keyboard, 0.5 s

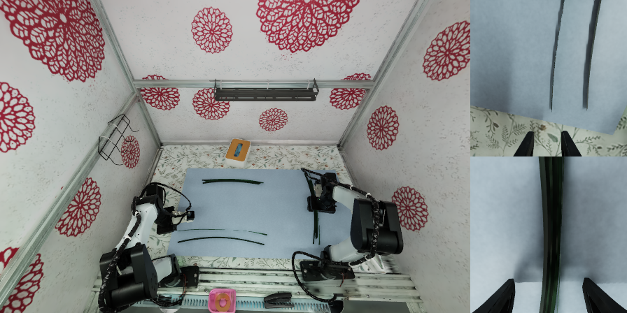R 372 880 425, -1 98 17, 99 3 -10, 64. L -281 828 329, 14 98 11, 14 9 -99, 27. Camera 901, -2 75 66, 100 2 0

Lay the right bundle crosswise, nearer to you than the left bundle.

R> f3 x1
